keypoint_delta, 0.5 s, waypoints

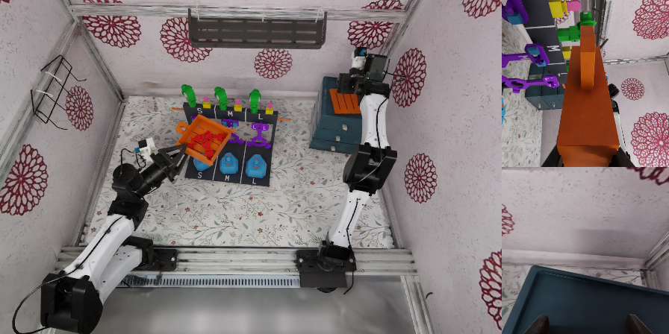R 372 705 751, -3 59 81, 100 0 4, 60. L -195 694 430, 69 -3 72, 3 -100 -7, 36. Camera 972, 1 88 48, 100 -2 0

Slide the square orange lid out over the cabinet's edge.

R500500500494499500503500501 L501500499497536505499465500
